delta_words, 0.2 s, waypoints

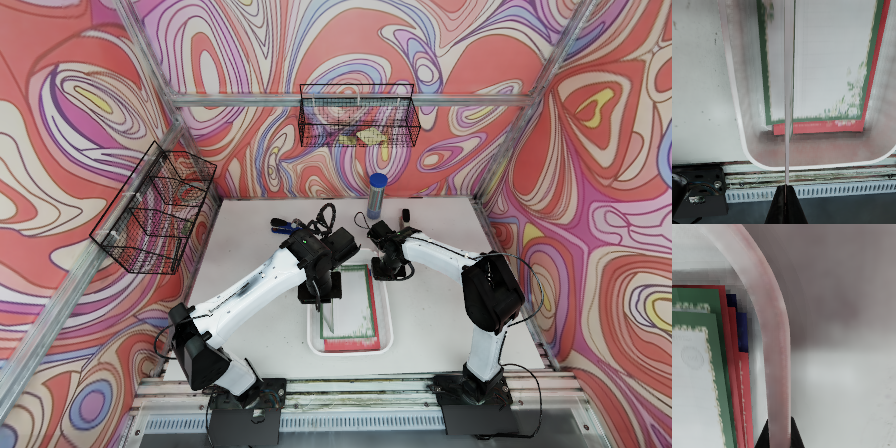R 151 822 443, -9 99 9, 100 9 5, 8. L -35 671 302, 6 100 6, 100 -6 3, 1. Camera 882, 0 77 64, 100 0 0

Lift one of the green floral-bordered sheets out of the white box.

R right 3 down 7 near 10 tipnear 3 close 5 L right 0 tipaway 0 close 1
